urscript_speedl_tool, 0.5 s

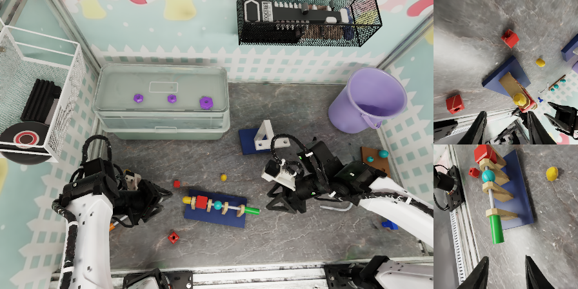R 203 627 101, -65 74 -19, 31 48 82, 39. L -111 637 98, 60 78 16, 51 -53 67, 42. Camera 750, 6 91 40, 100 -7 0

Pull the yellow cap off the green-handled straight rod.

speedl(in_tool([0.000, -0.001, 0.028, 0.07, 0.00, -0.07]), a=5) # right
rq_move(149) # right
speedl(in_tool([-0.011, 0.008, 0.005, -0.19, -0.11, -0.37]), a=5) # left
rq_move(144) # left
